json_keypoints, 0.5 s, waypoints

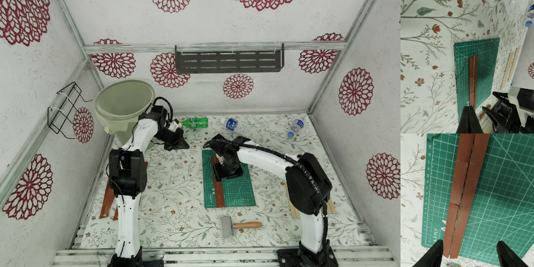R 314 -54 71, 7 8 -99, 21 -98 -7, 66. L 458 104 121, -1 -69 -72, -3 -72 69, 0. Camera -104 68 878, 64 -3 -77, -7 -100 -2
{"right": {"points": [305.7, -63.6, 190.5, 305.6, -11.6, 74.2, 323.2, -95.4, 68.4]}, "left": {"points": [458.7, 187.2, 208.0, 457.4, 97.1, 128.1, 457.9, 111.6, 114.3]}}

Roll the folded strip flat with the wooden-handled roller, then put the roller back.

{"right": {"points": [206.4, -127.2, 195.4, 196.7, -42.9, 100.2, 261.7, -97.6, 84.3]}, "left": {"points": [475.7, 81.0, 159.5, 474.1, -9.2, 79.9, 474.6, 5.2, 66.0]}}
